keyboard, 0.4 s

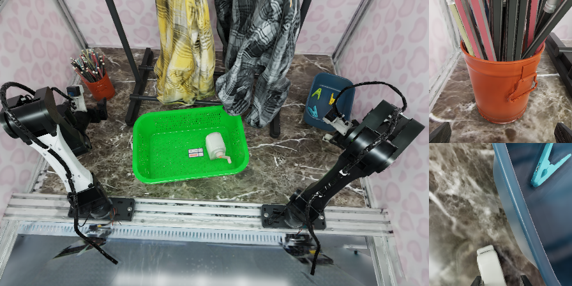R 465 826 466, -19 89 41, 68 -18 71, 35. L -447 785 597, 4 23 97, 100 -1 -4, 93. Camera 857, 2 88 47, 100 -2 0

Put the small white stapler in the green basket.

R> d1
